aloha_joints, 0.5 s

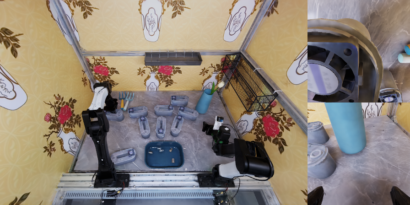R joints -11 83 10 52 -6 5, 337 -351 80, 93 -7 -36, -12 -98 -12, 92. L joints 7 128 121 -85 4 -72, 422 345 127, -1 -8 -100, 98 -18 0, 23. Camera -135 48 886, 64 1 -76, 0 -100 -1
[0.122, 2.227, 2.113, -1.485, 0.078, -1.263, 0.25, -0.189, 1.451, 0.172, 0.900, -0.109, 0.094, 1.00]

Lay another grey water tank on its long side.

[0.351, 1.727, 1.357, -1.172, 0.685, -0.685, 0.00, -0.189, 1.451, 0.172, 0.900, -0.109, 0.094, 1.00]
